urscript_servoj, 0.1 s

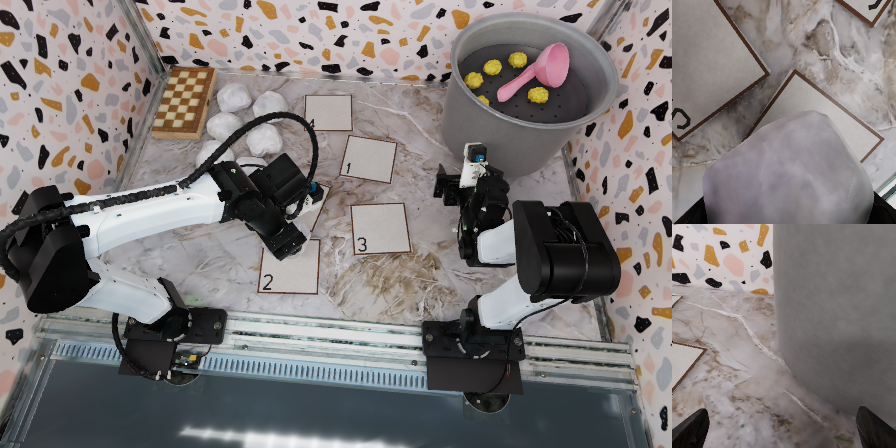R joints 1 89 13 60 0 -4, 365 -293 105, 96 2 -27, 5 -100 8, 92. L joints -51 80 54 -50 0 0, 176 87 103, 16 -19 -97, -77 -64 0, 76. Camera -169 -36 844, 45 2 -89, 5 -100 0
servoj([0.0147, 1.5549, 0.2252, 1.0503, 0.0011, -0.0767]) # right
rq_move(0) # right
servoj([-0.8838, 1.4015, 0.9401, -0.8680, 0.0077, -0.0083]) # left
rq_move(44) # left

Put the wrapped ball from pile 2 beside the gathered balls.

servoj([-0.7387, 1.3684, 0.8962, -0.8770, 0.0055, 0.0092]) # left
rq_move(47) # left
